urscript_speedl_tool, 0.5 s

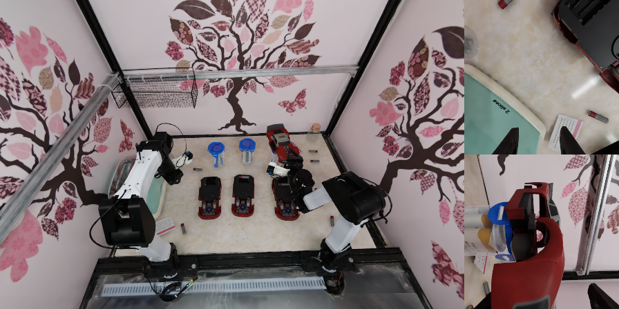R 250 680 569, -1 -3 100, 1 -100 -3, 75. L -268 679 452, 0 98 18, 72 13 -68, 39. Camera 860, -2 76 65, 100 3 0

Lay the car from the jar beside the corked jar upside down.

speedl(in_tool([-0.002, 0.001, 0.017, -0.01, 0.00, 0.00]), a=5) # right
rq_move(45) # right
speedl(in_tool([0.000, 0.000, 0.000, 0.00, 0.00, 0.00]), a=5) # left
rq_move(147) # left
